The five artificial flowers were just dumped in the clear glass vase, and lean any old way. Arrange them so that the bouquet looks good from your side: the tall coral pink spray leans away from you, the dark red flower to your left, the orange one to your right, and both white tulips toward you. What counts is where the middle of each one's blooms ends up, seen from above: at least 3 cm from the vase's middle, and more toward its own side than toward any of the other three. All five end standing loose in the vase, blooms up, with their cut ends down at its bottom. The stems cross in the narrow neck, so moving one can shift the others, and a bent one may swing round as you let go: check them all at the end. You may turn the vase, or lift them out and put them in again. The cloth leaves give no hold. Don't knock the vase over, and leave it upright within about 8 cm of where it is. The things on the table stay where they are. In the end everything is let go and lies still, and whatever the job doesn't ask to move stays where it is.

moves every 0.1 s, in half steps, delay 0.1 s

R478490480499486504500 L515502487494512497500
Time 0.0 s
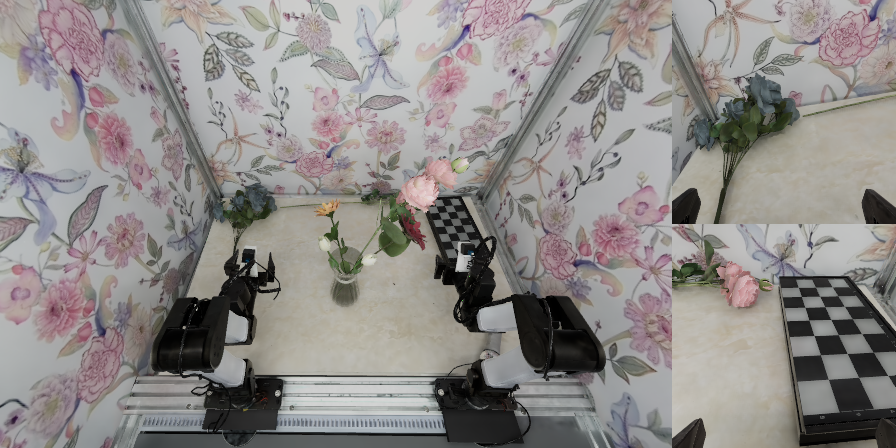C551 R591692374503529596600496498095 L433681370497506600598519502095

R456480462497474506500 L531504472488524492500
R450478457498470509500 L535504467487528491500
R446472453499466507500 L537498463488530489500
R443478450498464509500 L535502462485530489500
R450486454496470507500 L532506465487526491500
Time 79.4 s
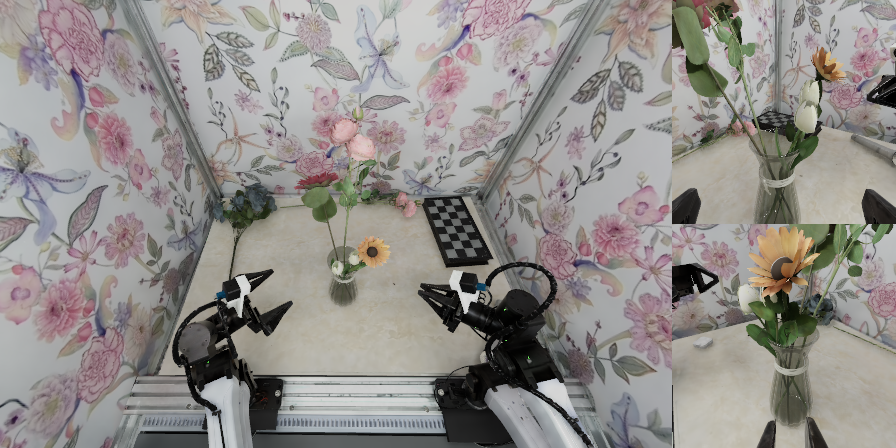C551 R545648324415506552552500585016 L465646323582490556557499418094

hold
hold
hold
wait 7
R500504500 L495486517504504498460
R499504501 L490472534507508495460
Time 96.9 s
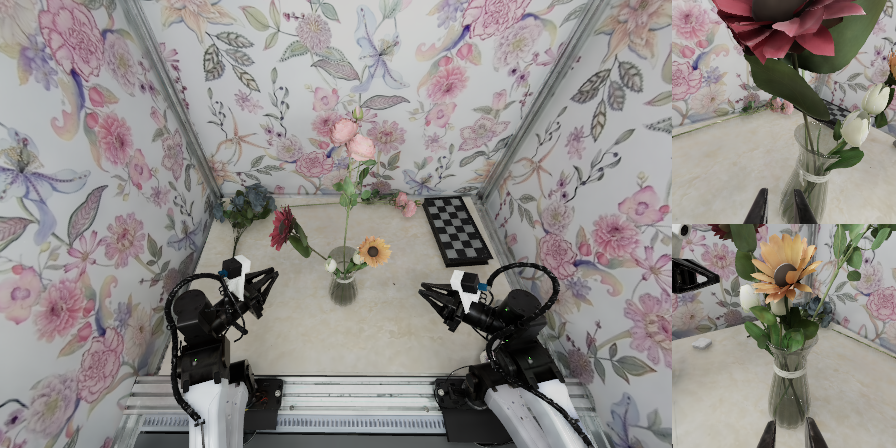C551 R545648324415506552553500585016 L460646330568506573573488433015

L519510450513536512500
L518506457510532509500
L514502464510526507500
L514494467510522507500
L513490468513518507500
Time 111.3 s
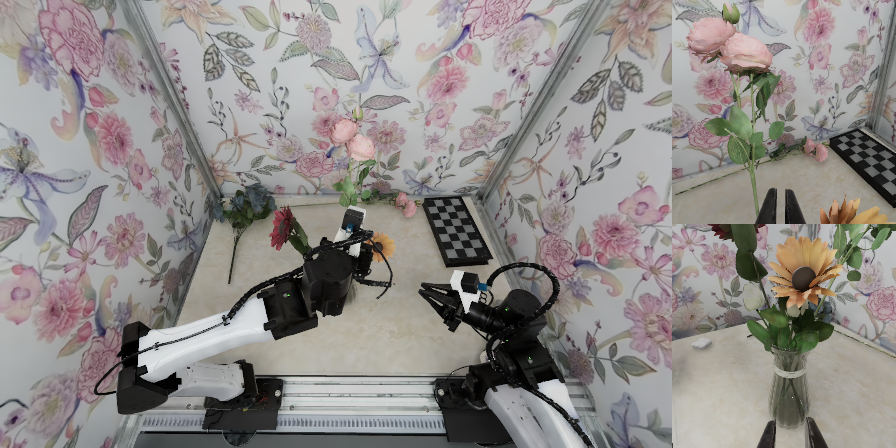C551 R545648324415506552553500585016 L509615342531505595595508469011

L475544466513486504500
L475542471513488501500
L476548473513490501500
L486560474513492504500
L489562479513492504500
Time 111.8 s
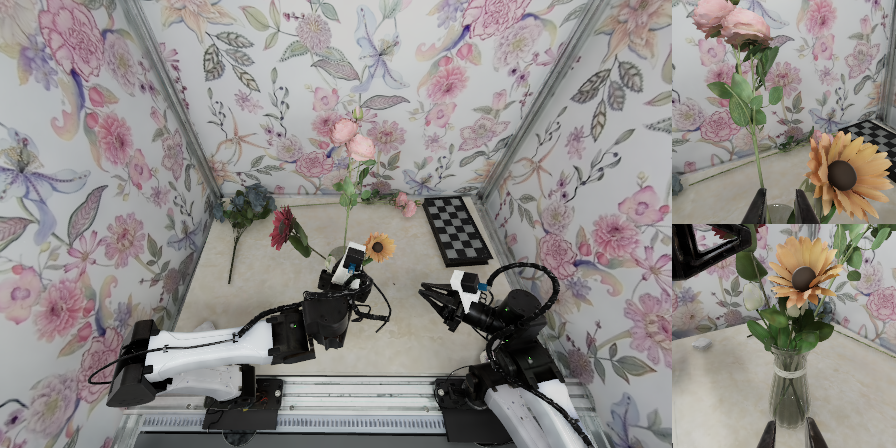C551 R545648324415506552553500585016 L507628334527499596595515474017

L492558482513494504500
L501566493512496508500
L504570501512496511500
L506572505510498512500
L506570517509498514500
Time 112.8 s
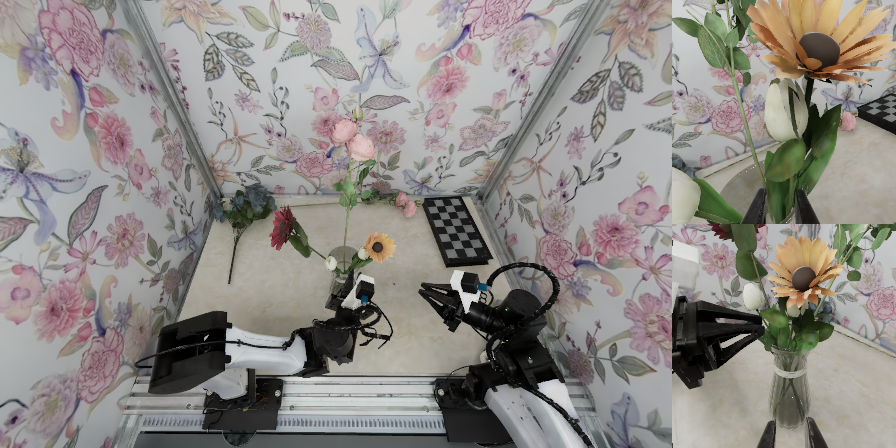C551 R545648324415506552553500585016 L509652337521495598594530481017

L502516521503504506500
L502518524503504506500
L504518522503504506500
L506516520503506506500
L506512520503506506500
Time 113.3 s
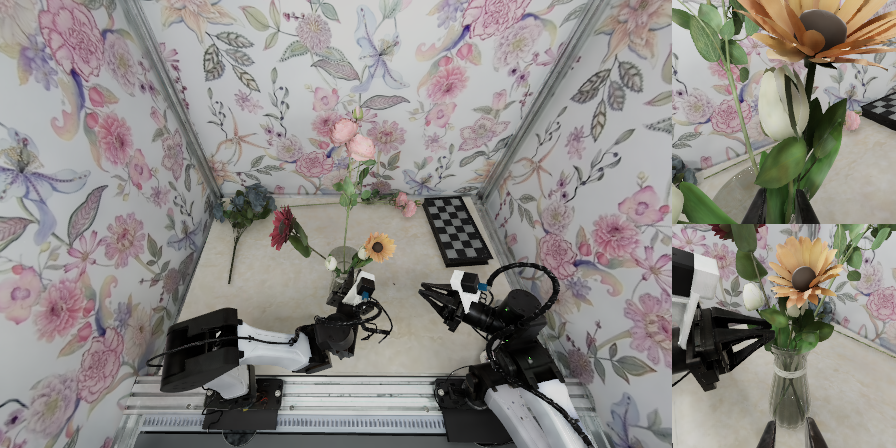C551 R545648324415506552553500585016 L510655340520494598594531482017

L506512520503504506500
L505510515502504504500
L506506511502504504500
L505500507
L505500507503504503500
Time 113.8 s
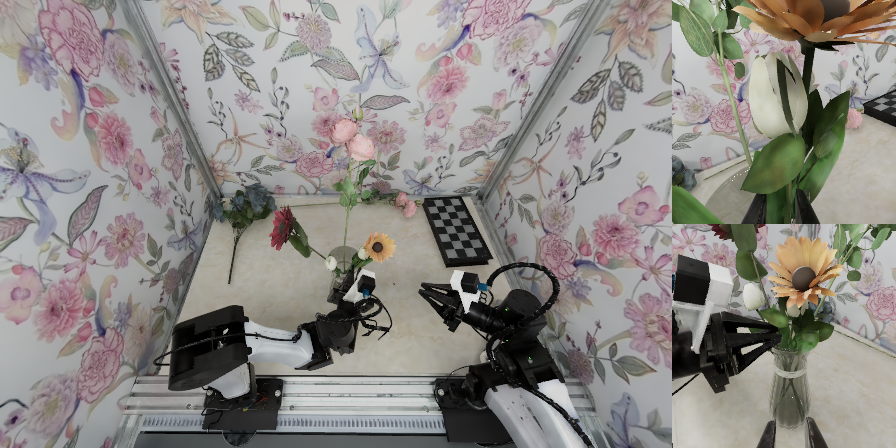C551 R545648324415506552553500585016 L510656342520495598593532482017

L503502506
L503502506
L503502503
hold
hold
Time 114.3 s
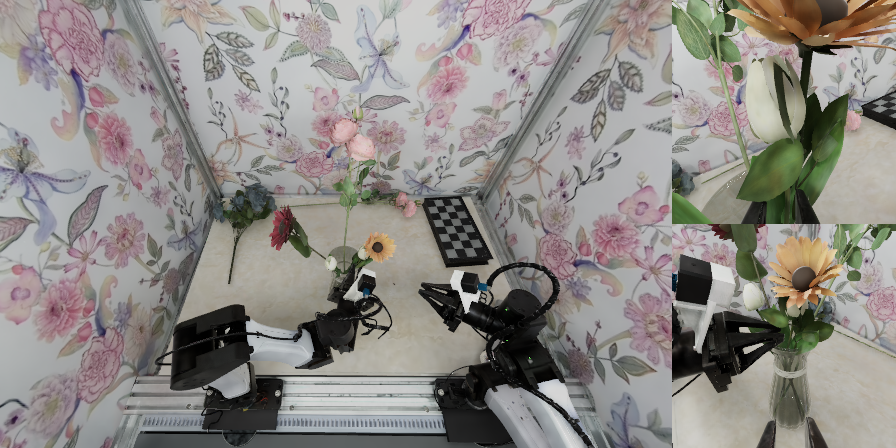C551 R545648324415506552553500585016 L510656343522494597593532482017

hold
L499504501
L497504500
L497504500
L499504499
L499504499
L499504507
L500502511
L501502517
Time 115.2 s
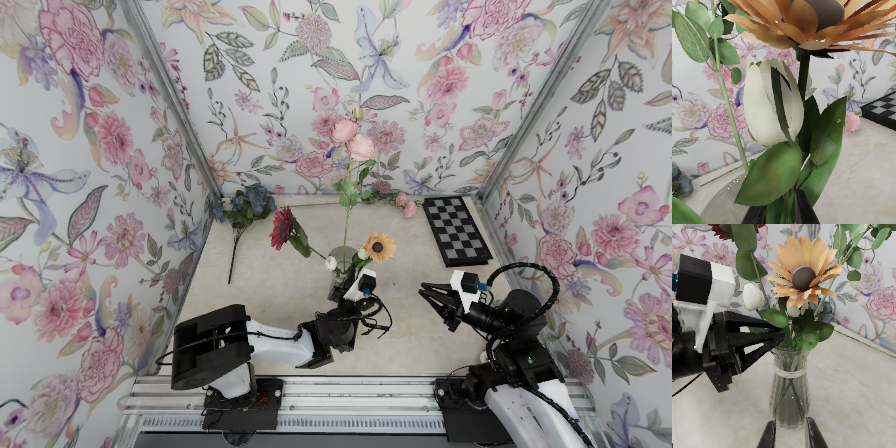C551 R545648324415506552553500585016 L510656344522493597593533482017

L505500518
L508500512
L510498512
L512494514
L512492514
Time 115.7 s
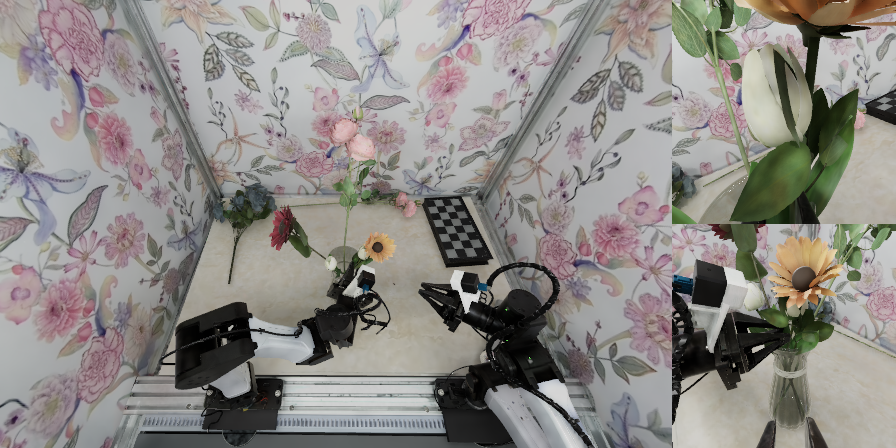C551 R545648324415506552553500585016 L510658347521494597592535482017

L510490509
L509490505
L509490502
L507490504
L507490504
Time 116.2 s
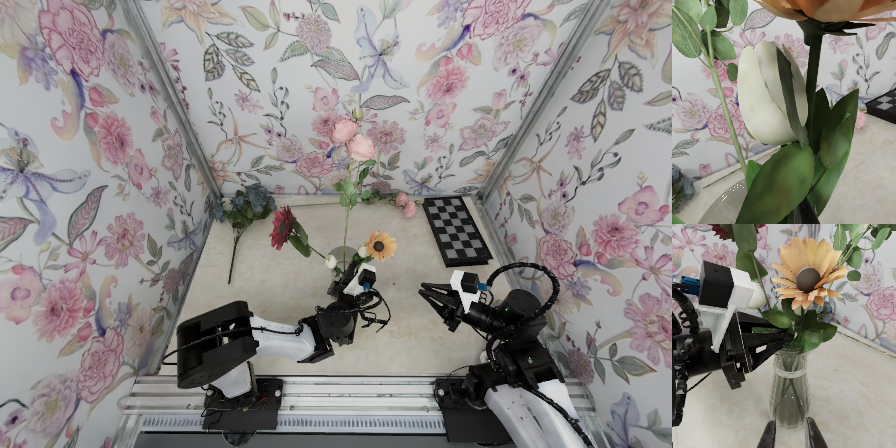C551 R545648324415506552553500585016 L510657347522494597592535482017

L506492503
L503496500
hold
hold
hold
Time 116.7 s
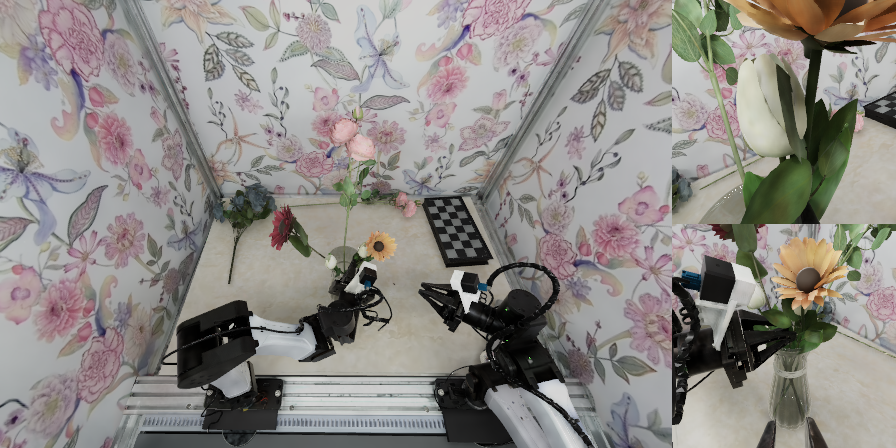C551 R545648324415506552553500585016 L511657348522494597592534481017

hold
L500498500500502500495
L500498500500500500495
L500498500500500500495
L500496500499500499495
L499498499500500500495
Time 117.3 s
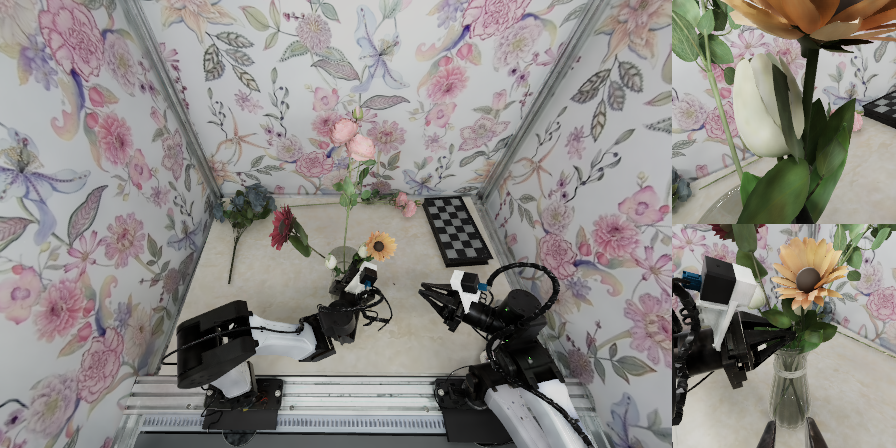C551 R545648324415506552553500585016 L511657348522494597592534481009

L499498499
L497496500
L497496500
L497496500
L497496500
L497496500
L499498501
L500500503
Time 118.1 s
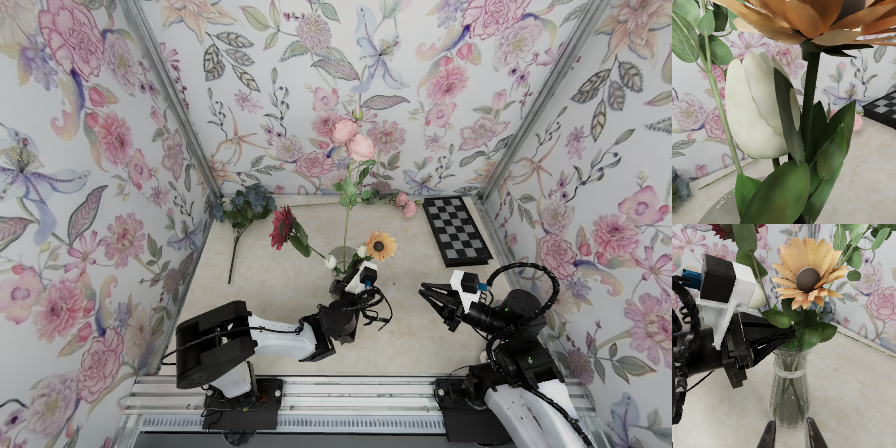C551 R545648324415506552553500585016 L511656348522494597592533481006

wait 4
L496500496503500497500
L491500492504502496500
L487500488505502494500
L484502485505502494500
L485500486505502494500
L487498485505502494500
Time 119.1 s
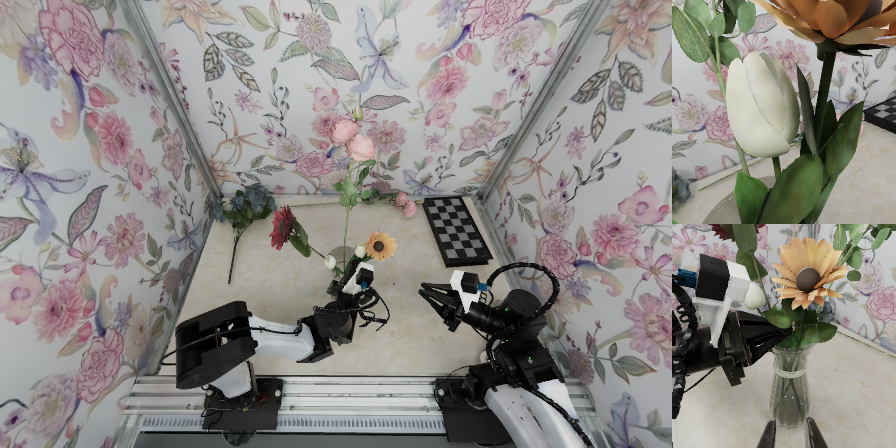C551 R545648324415506552553500585016 L510656347522492597593531481006

L487498482507502493500
L489498482505502494500
L491498486
L497500489
L498504490
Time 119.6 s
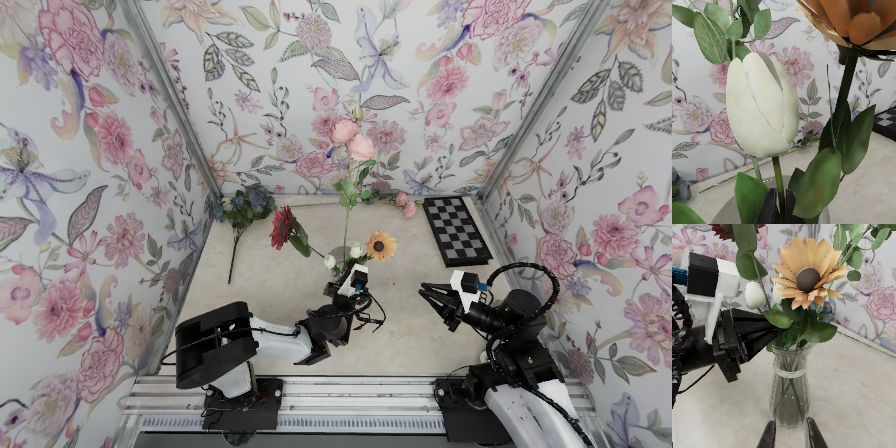C551 R545648324415506552553500585016 L508655347522488597594528482006

L498506490
L498506490
L500506492
L498504496
hold
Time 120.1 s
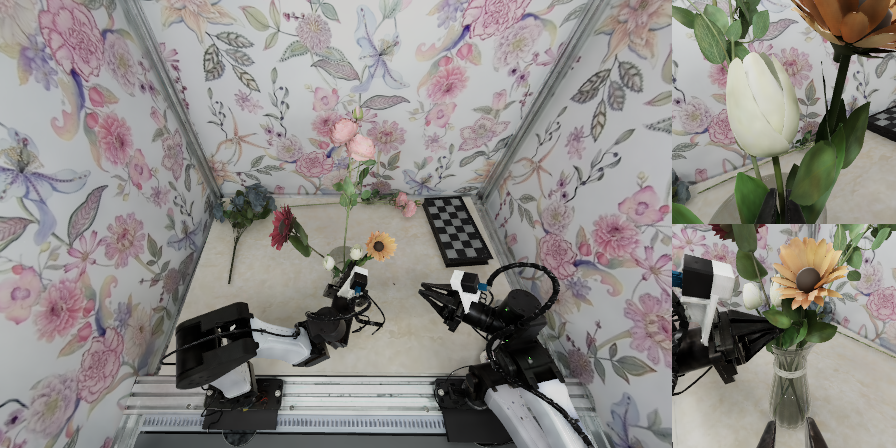C551 R545648324415506552553500585016 L508655345523488597594528481006

hold
hold
hold
L500494497503504500500
L503488494506508500500
L501486490508514500500
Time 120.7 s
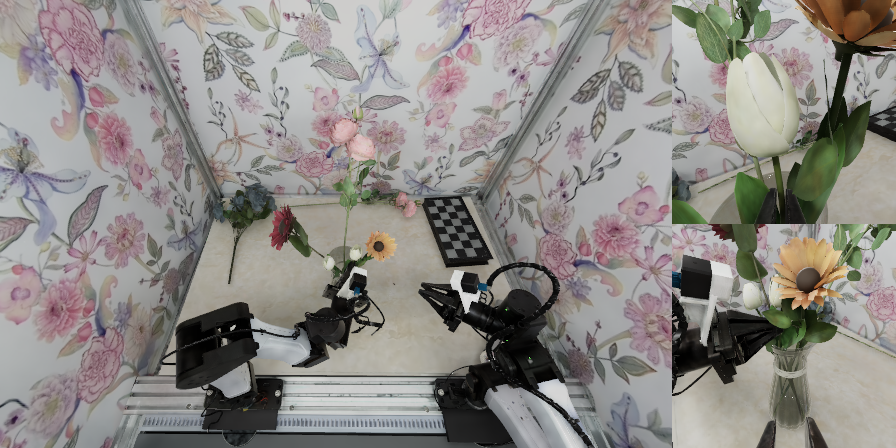C551 R545648325415506552553500585016 L507655345523487597594528481006

L502486489510520498500
L501490490510522498500
L504490490510524495500
L500492494510524495500
L498492496510524495500
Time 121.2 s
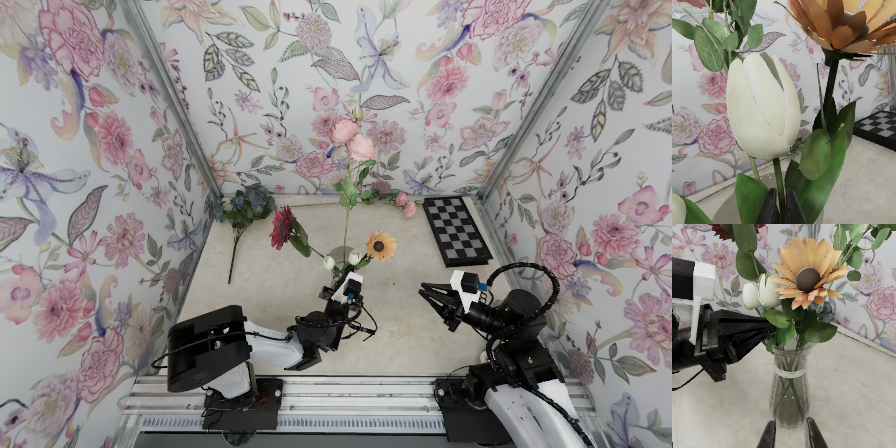C551 R545648325415506552553500585016 L506655343532483593592529473006

L498494496510524493500
L498498496508524491500
L499502499505520491500
L499504501504518493500
L500508503503514494500
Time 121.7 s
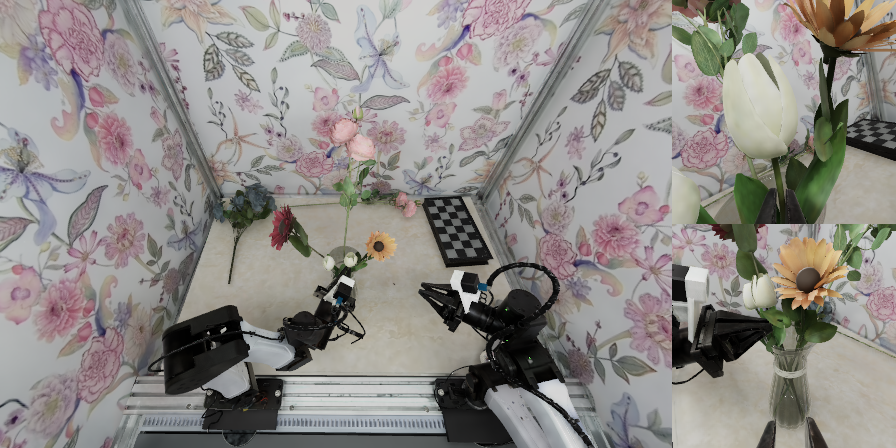C551 R545648325415506552553500585016 L504656342543479588589528464006

L502508504501512496500
L504506504501508496500
L506506503500506497500
L506504503
L506504503
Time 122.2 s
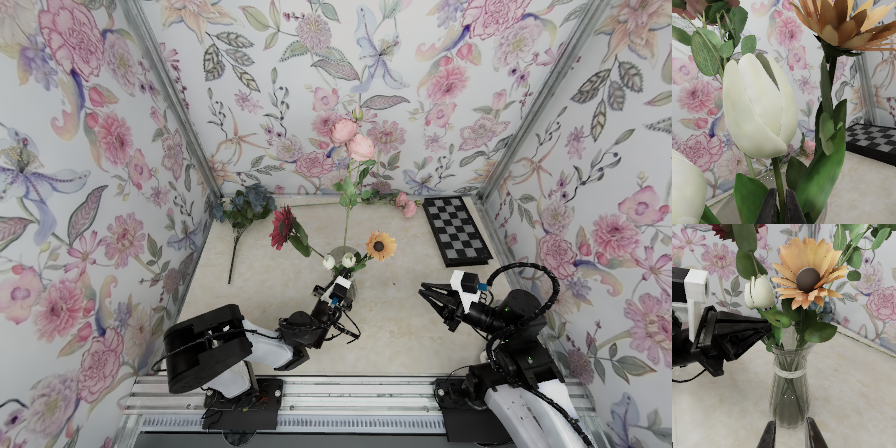C551 R545648325415506552553500585016 L504656342545477586588528462006

L504506504
L504506504
L503504503
hold
hold
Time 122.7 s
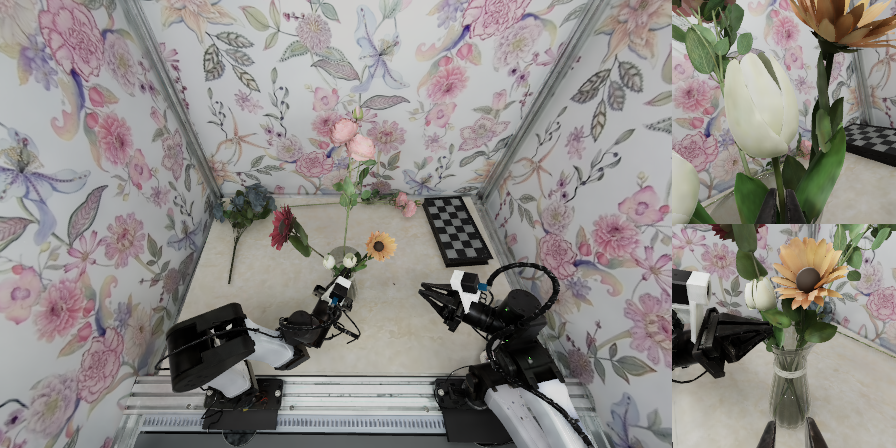C551 R545648325415506552553500585016 L505657342546477586588527460006

hold
hold
L499500501500500500510
L499500501500500500510
L499500501500500500506
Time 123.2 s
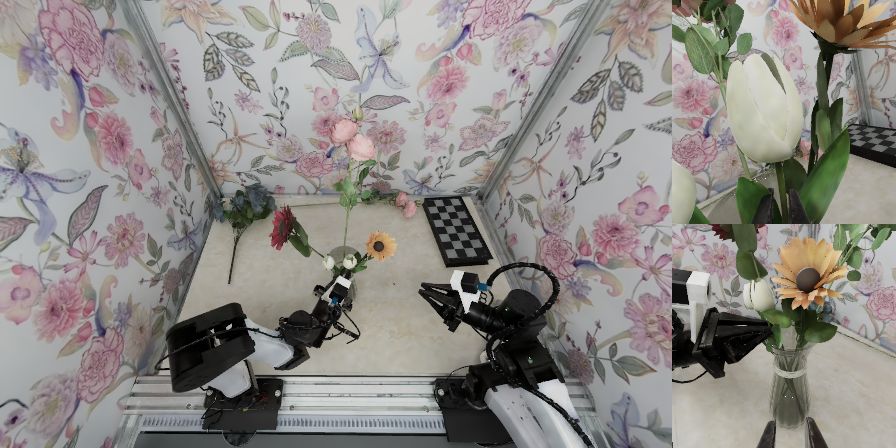C551 R545648325415506552553500585016 L504657342546477586588527460012

hold
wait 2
L488502481490504496500
L476506461481508491500
L462504444474510487500
L458508437468510487500
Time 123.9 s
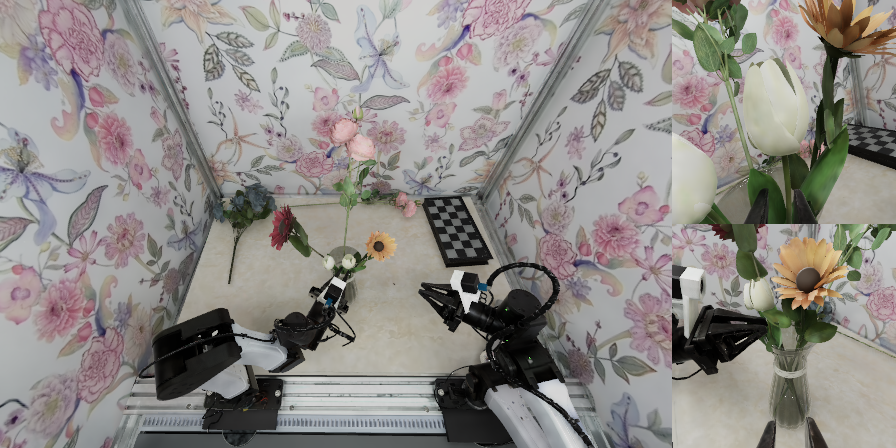C551 R545648325415506552553500585016 L502655339548478585587521456015

L455518442466508493500
L454530450463506499500
L456540457465506509500
L457546461467506516500
L459552471473510524500
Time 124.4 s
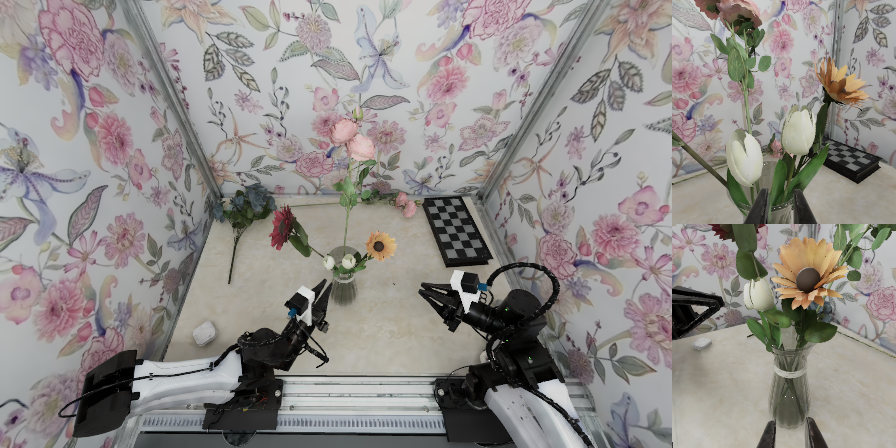C551 R545648325415506552553500585016 L491647326553480582584499446015

L458548478477514528500
L458542483482518532500
L458530483484524529500
L465526482486528527500
L474530478486532527500
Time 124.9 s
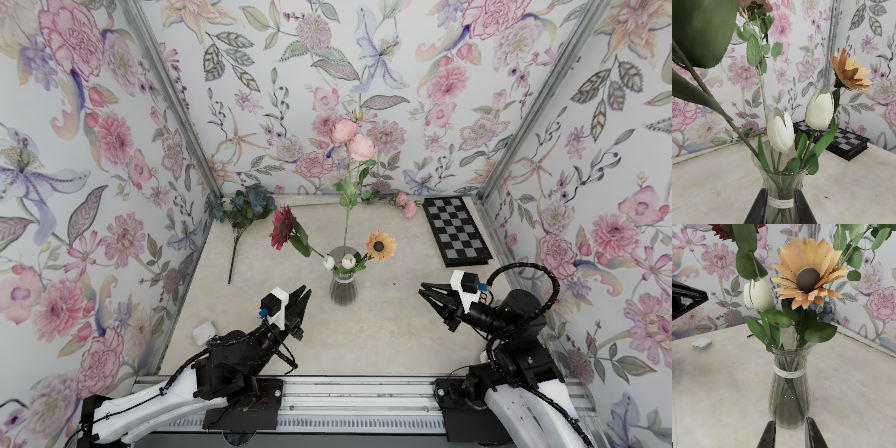C551 R545648325415506552553500585016 L479648323558489581581497441015

L488530475484534523500
L496524469487536518500
L504516463489540512500
L504504463490538507500
L505494462493538505500
